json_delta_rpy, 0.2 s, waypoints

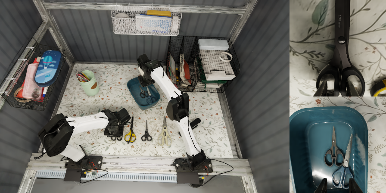R 467 -27 127, 27 13 -96, 45 -89 0, 31. L 160 144 19, 4 4 -100, -1 -100 -4, 28. Camera -154 -40 963, 53 2 -85, 3 -100 0

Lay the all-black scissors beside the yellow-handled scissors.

{"right": {"position": {"x": -5.4, "y": 2.3, "z": -14.0}, "rotation": {"roll": -1.1, "pitch": 1.8, "yaw": 1.0}}, "left": {"position": {"x": 0.0, "y": 1.9, "z": -2.8}, "rotation": {"roll": 1.1, "pitch": 0.3, "yaw": 0.5}}}
